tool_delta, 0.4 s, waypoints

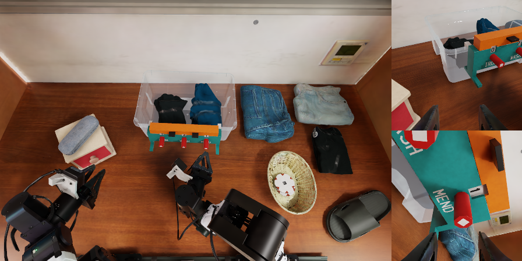R 33 701 271, 26 8 96, 32 -95 -1, 31. L -280 601 189, 40 26 88, 91 -1 -41, 32. Camera 820, 1 88 47, 100 -1 0

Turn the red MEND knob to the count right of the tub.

R490504504500503492501 L500500500500500500499
